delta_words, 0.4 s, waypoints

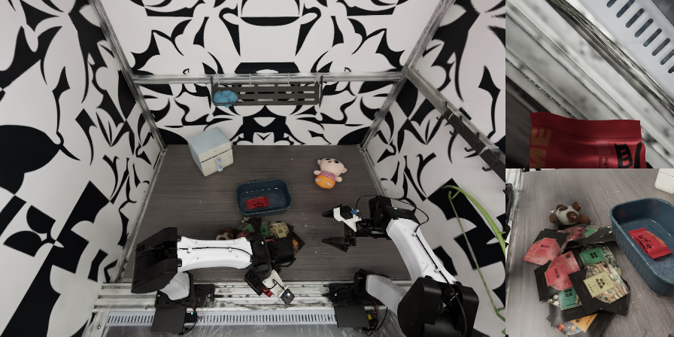R 251 698 302, -90 40 19, 20 0 98, 88. L 42 809 155, 13 98 -17, -71 -2 -70, 55. Camera 883, 0 78 63, 100 0 0

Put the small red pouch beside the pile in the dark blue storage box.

R right 0 tipnear 1 L right 6 up 46 away 73 tipaway 2 ccw 40 tipleft 7 close 1
